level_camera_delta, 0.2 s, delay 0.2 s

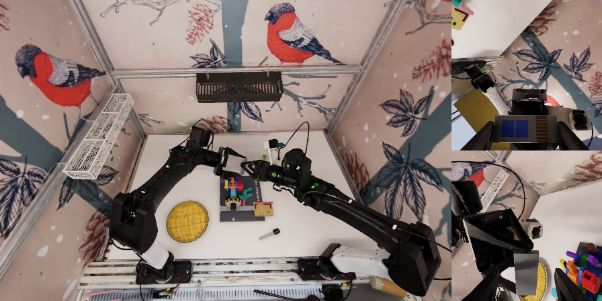R 72 591 415, -81 26 52, 52 73 44, 54. L 46 598 420, 95 32 -5, 25 -63 74, 64. Camera 883, -1 77 64, 100 1 0

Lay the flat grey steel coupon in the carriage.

R492501507500501500499 L500500500500500500459
